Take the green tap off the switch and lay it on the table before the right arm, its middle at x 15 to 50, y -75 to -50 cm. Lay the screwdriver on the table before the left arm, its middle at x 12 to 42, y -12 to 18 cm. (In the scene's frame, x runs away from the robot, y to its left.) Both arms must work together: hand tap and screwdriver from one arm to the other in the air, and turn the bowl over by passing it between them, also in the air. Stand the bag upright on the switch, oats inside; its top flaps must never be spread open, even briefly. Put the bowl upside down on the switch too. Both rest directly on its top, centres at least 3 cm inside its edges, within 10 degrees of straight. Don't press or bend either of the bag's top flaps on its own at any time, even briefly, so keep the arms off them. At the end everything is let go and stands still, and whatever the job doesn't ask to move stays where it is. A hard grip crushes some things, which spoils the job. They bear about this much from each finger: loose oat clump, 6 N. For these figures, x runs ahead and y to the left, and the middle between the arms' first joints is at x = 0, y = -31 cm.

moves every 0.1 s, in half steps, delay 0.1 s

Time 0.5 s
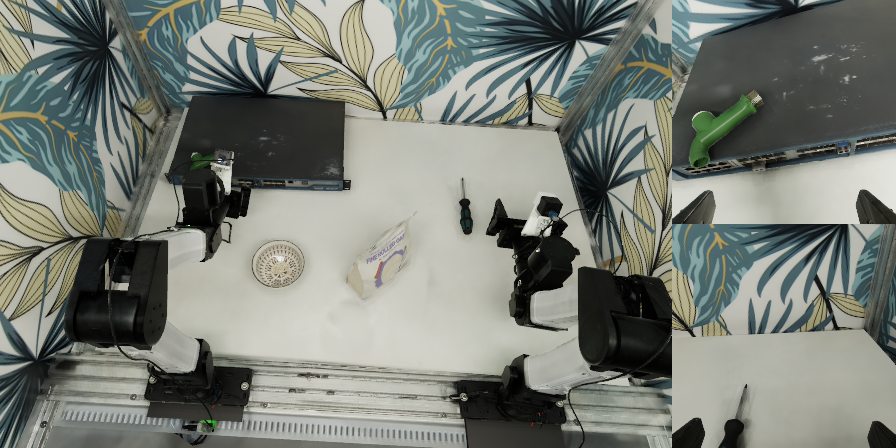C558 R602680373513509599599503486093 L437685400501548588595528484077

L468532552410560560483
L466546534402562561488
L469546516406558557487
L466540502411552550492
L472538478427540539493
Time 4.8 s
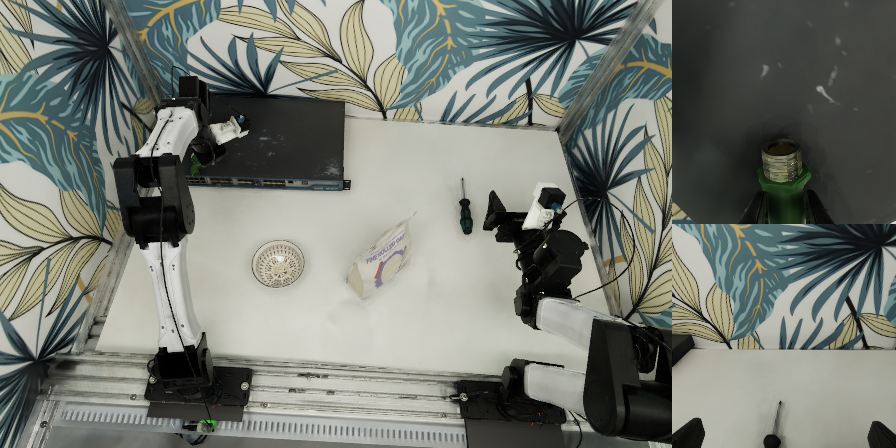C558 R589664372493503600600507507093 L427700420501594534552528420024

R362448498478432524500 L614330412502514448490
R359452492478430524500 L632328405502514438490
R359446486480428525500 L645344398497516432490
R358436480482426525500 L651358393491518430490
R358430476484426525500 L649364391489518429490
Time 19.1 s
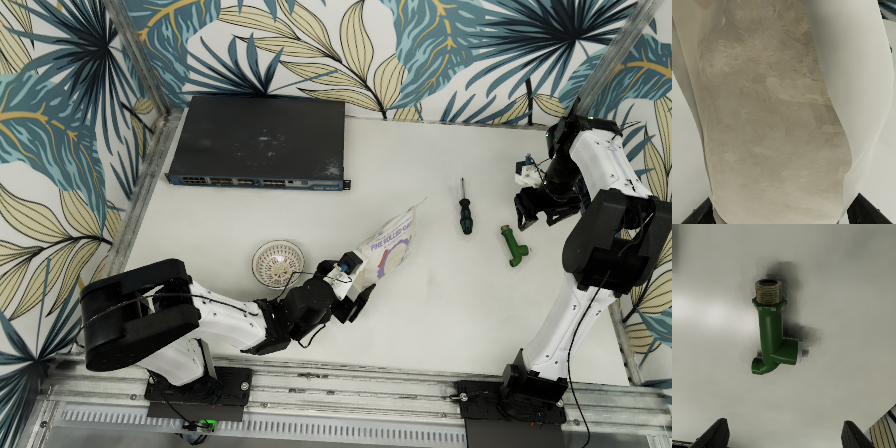C558 R612692365504598483598499518064 L516694338566536566569504428071

L511444509509496479490
L511446509507496481490
L509456509507496483490
L507466508505496488490
L504478506503498492490
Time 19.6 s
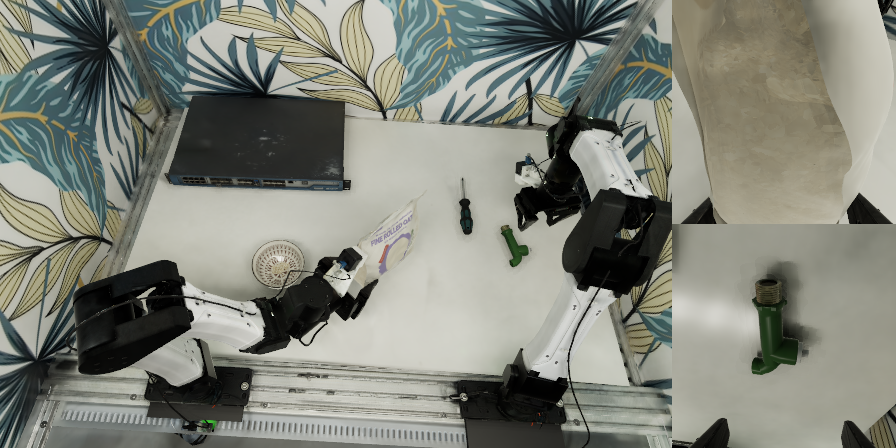C558 R612692365504598483598499518064 L517688339568529567570501429071

L500490504
hold
hold
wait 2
R487504513504504500500 L497502512500498502490
R472506524508508499500 L494502526500494502490
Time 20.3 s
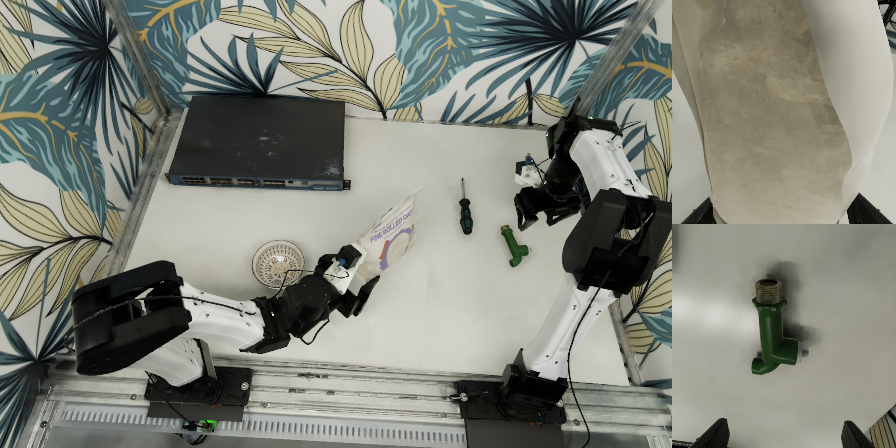C558 R612692365504599483598499518064 L517687339568528568571500429071

R433512553520520503500 L484500561500486502490
R405518575528532504500 L478500590498480502490
R386524590536542505500 L464504621498474504490
R382526594539548507500 L453512636496472506490
R411524580533544508500 L439516639495472508490
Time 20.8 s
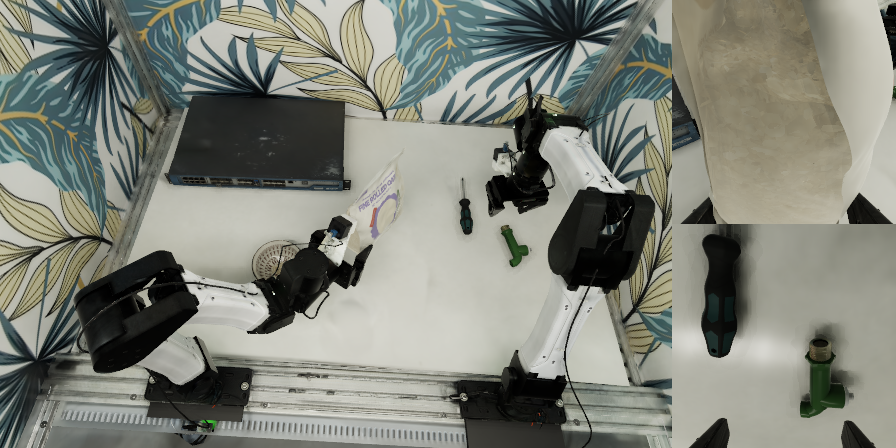C558 R593694378502600499600498505064 L511682360555524580583498444071

R438518566526538506500 L431518635495474508490
R475516542514528503500 L421520628495478510490
R496518522506520502500 L416526620493480511490
R507520510502512500500 L406532613491480511490
R506520506500508500500 L401534607489480511490
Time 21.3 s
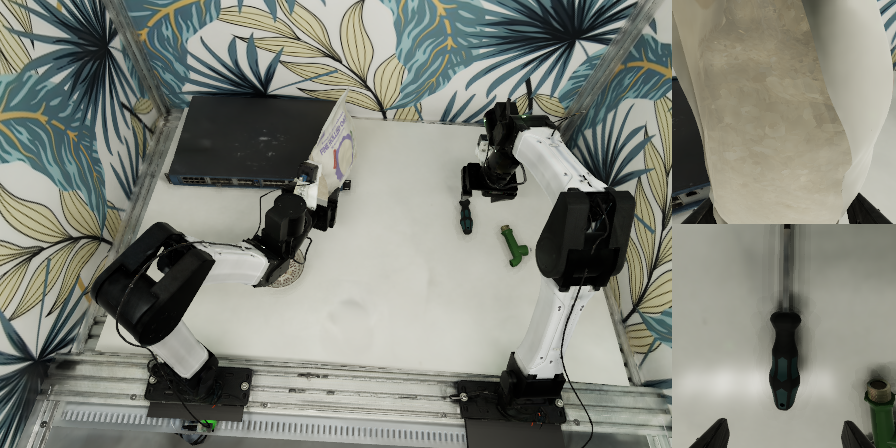C558 R585694385500599511599501490064 L491679390533522592594498466071

R506520504 L393534600489482509490
R506520502 L386534594489482509490
R506520500 L380534585490482507490
R504518500 L375536579490482507490
R504512498 L370536569488484507490
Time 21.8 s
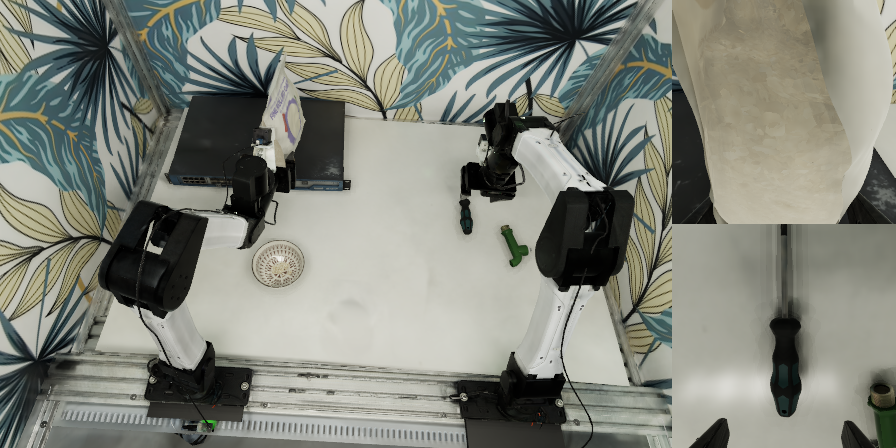C558 R585696386500599511599501488064 L463679411513522597599498487071

R502506500 L368534563488484505490
L365536553490486505490
L365540545490486505490
L406576531488492503490
L447606518488500503490
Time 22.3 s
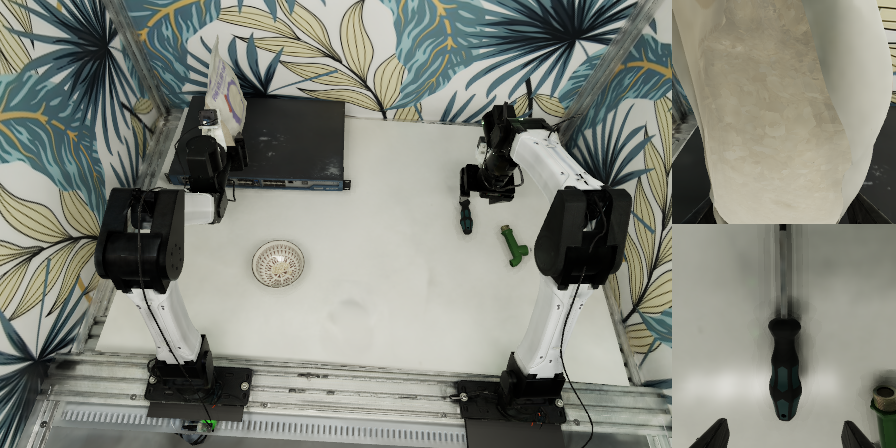C558 R585697386500599511599501488064 L431681422494523597600499506071

L490610507490506503490
L516594503492512503490
L520552499498512502490
L516524497502510502490
L516514495502508502490
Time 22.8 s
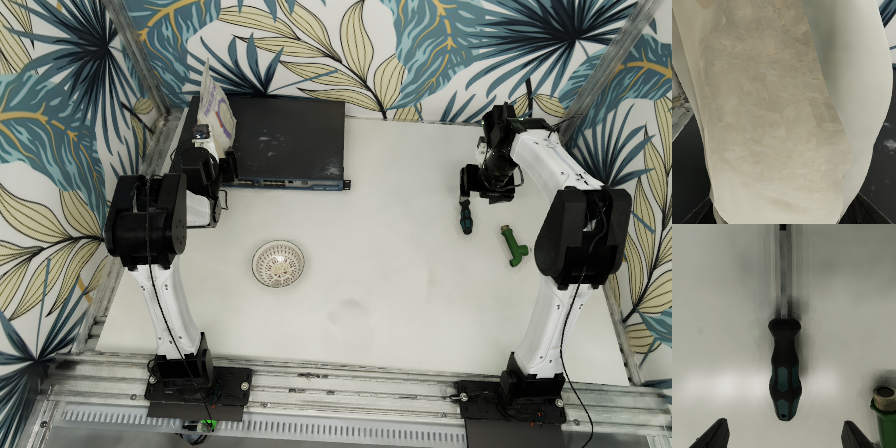C558 R585697386500599511599501488064 L429694424494528596600499507071

L514522493498508502490
L513530491496508502490
L513532491494508502490
L513534491494506502490
L513536491492506501490
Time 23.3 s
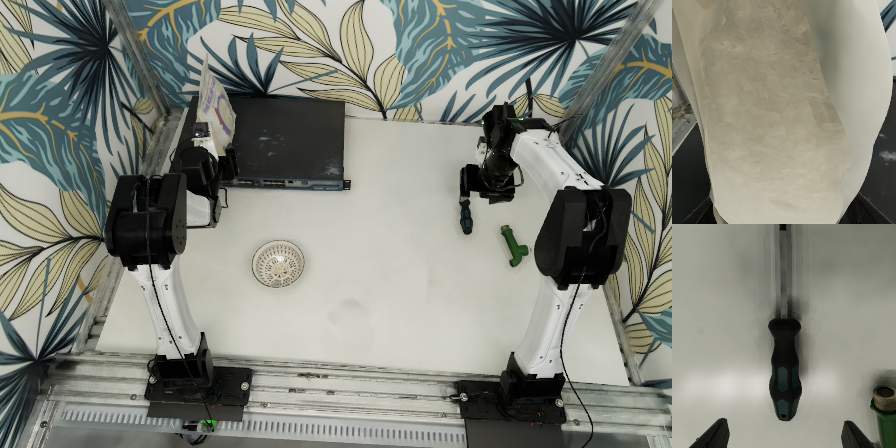C558 R585697386500599511599501488064 L429693424494525597600500506071

L513536489492506501490
L511534489492506501490
L509528491494504500490
L506514496
hold
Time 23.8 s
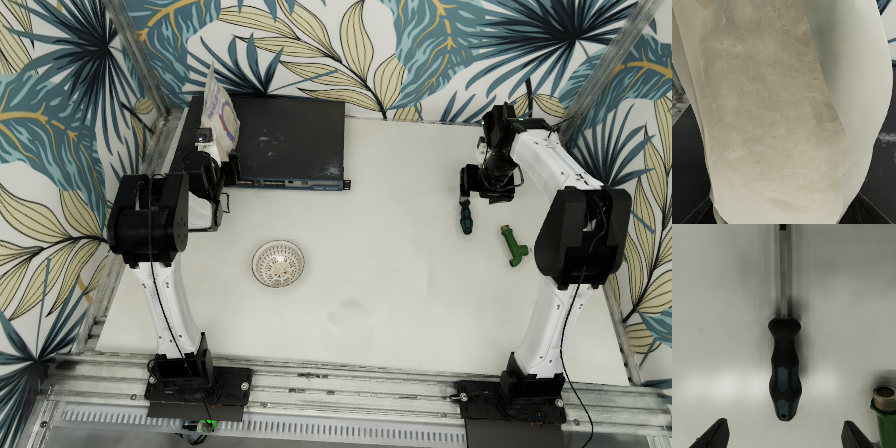C558 R585697386500599510599501488064 L430697423496528596600500504071

hold
hold
hold
R500516504 L498500500498500500523
R500532506 L498500500500500500523
R499566510 L500504498498500500517
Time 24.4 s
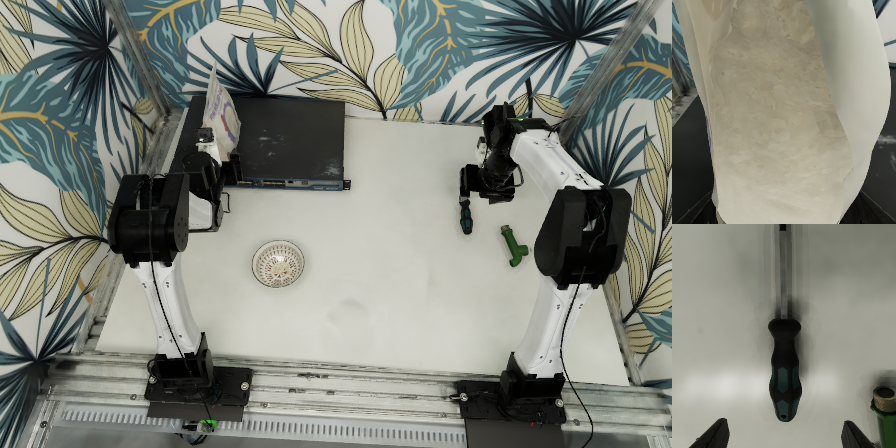C558 R585698386500599511599501488064 L430694424497522598600500504091

R499592514 L500526494486500501500
R497588516 L499534480482500499500
R497570520 L500534470482500499500
R499534520506500500490 L500526444482500499500
R499512518508500499490 L501522422482500499500
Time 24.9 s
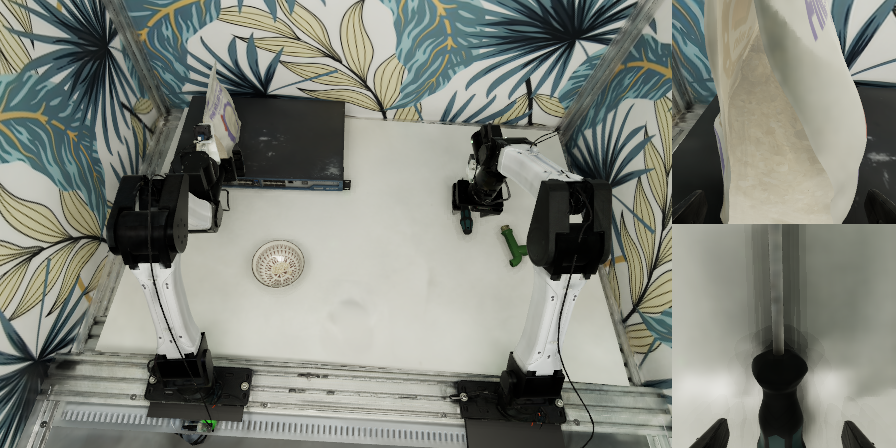C558 R585713387500600507599501488062 L431692423497520598600500503092

R501502510506500500486 L508514407482502495500
R500500504504500500492 L513506403481504493500
R500502500500502500488 L536508405472512474500
R500502498500502500492 L558516408459520457500
R500502498500500500466 L578530410446528442500
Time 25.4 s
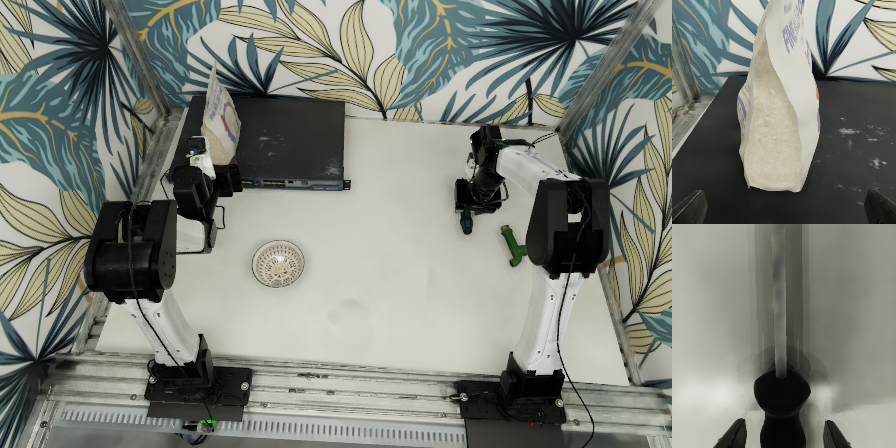C558 R585714389500599510599501488040 L434682405503522598600493499092

R502502498500500500470 L590548408437534434500
R502500500500500500484 L593566401429536431495
R500500500500500500485 L597576395423536429495
R498480498500500500485 L599570391421538427494
R496460494 L599560389423538427500
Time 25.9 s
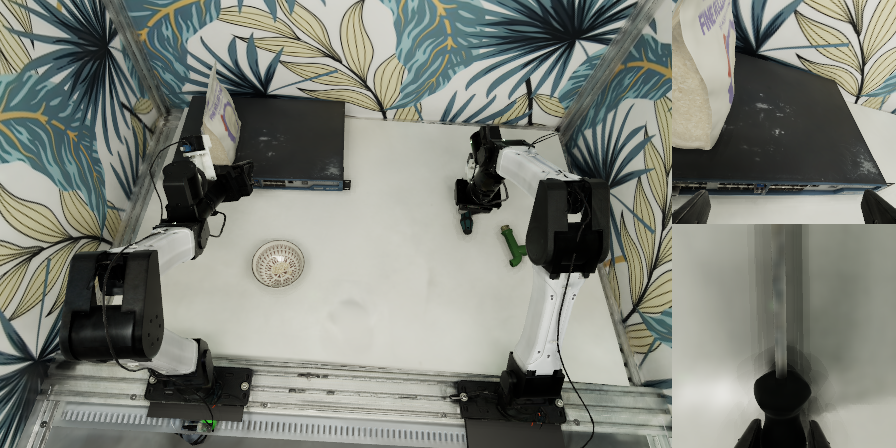C558 R585714389500599510599501488026 L450677393535534587587454483086

R465426486499500520490 L599550389425538427500
R432392477499500536490 L599542391427538427500
R378376470502500564490 L599534389427538427495
R337374467504500586490 L597530389429538429495
R307388461503500600490 L595520389429538429500
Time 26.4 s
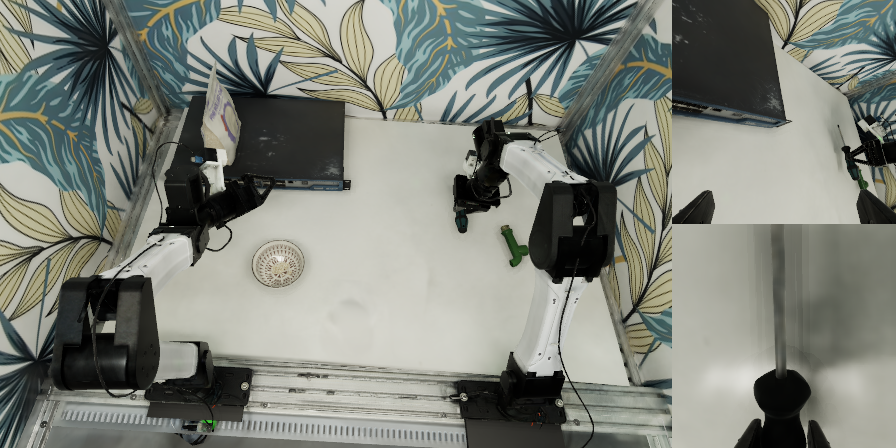C558 R573703385479597509597522487026 L468676378568534565555418484081

R296406452496498609490 L593512393433538428500
R294412452494498613490 L587500402437536430500
R293402464498500614490 L582492410441534434500
R306390475506502612490 L565490427450528443495
R321378486509502608490 L550494444457522455495
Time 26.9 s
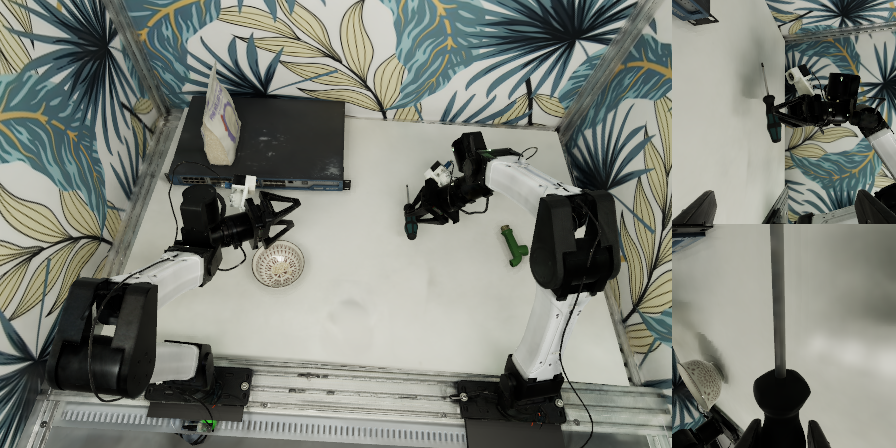C558 R538697373428570503568571479026 L485674361591515539516401502079

R347376497513500595490 L533498462466516466500
R370378507516500585490 L522500472472510476500
R388380508517498577490 L511506483477506488500
R400382505519498571490 L503514488479504493500
R408384502521496567490 L501524492480502499500
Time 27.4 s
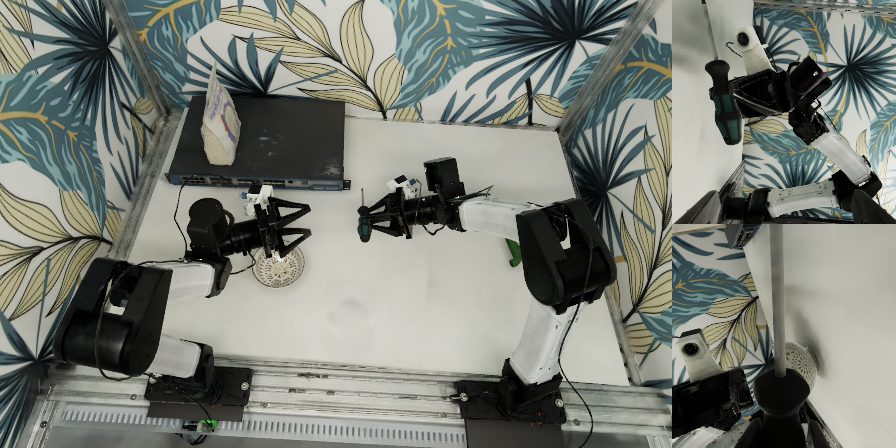C558 R514689369406532507529592473026 L489670356595503531501400508076

R414396500520496563490 L499530492480502501500
R434416497518494551490 L500534494478500502500
R452426495517496541490 L500534494478502502500
R472430498518498531490 L500532494480500503500
R486440501517498521490 L500526496484500503500
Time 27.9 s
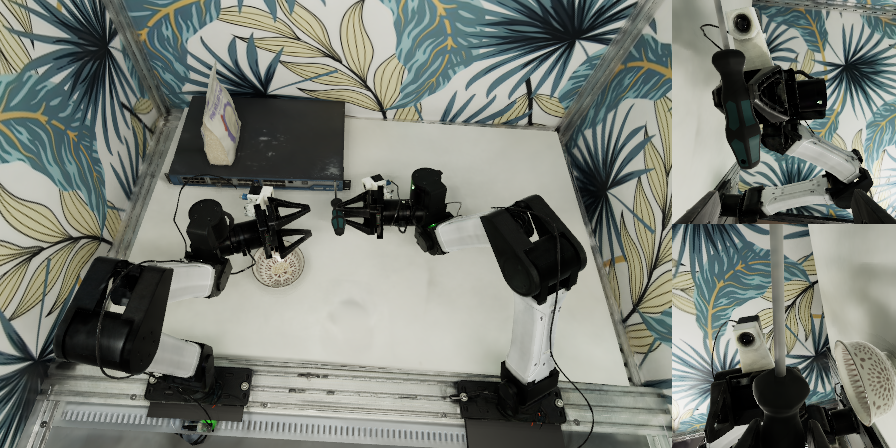C558 R502680369400507507505597475026 L490671356595504531500401513076

R492456501515500513490 L500518498490500503500
R494468500513500509490 L500510498
R494474500513498507490 L500504500
R494476498513498507490
R494480498512498505490
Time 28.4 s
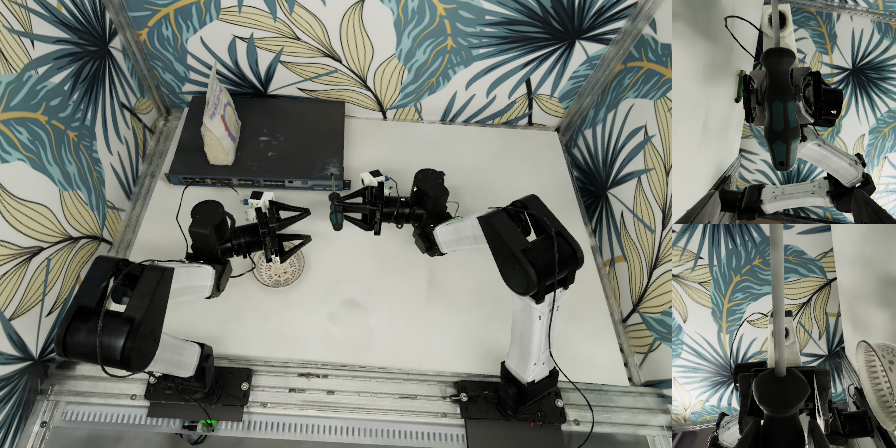C558 R502677369400502507501597477026 L489674355595506530501402518076

R496484500510500503490
R496490500506500502490
R498492502
R500494502
R500494502
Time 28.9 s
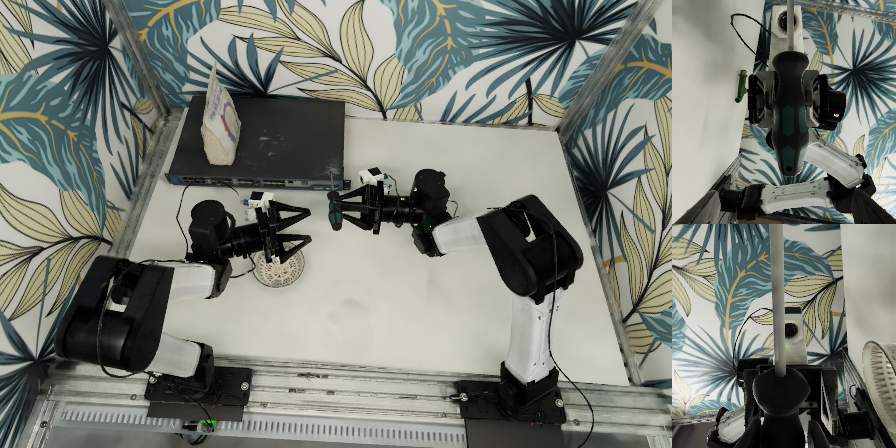C558 R501676369400501507500598480026 L489674355595507530501402518076

R500494502
R500494502
R500494502
R500496502
hold
hold
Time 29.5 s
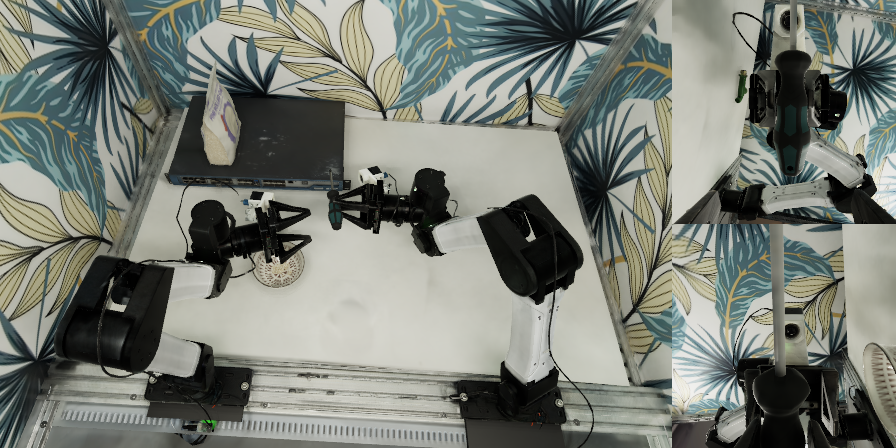C558 R501675369400501507499598482026 L489674355595507530501402517076

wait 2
L514500505
L529500510
L558500520
L577494535
L571488539504494496500
L553488540504490496500
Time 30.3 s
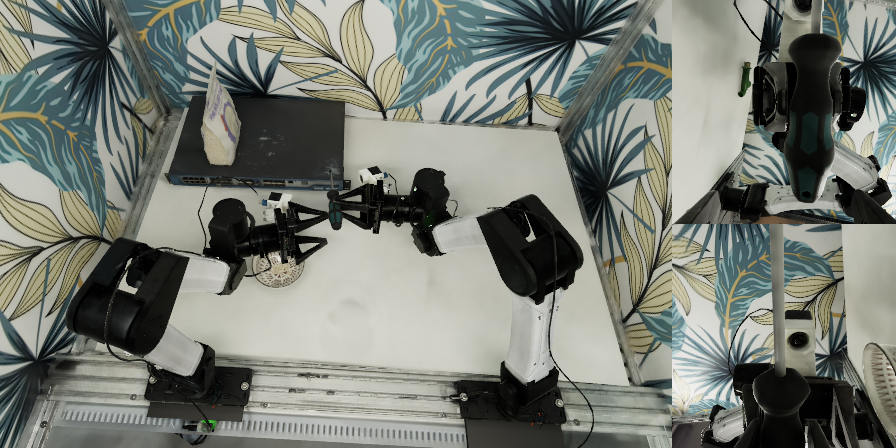C558 R501675369400501507500598481026 L502676356597508525504402519076

L526486532504488496488
L510484525504490496489
L503484520504492496482
L501486516502494496487
L503488514502494496481
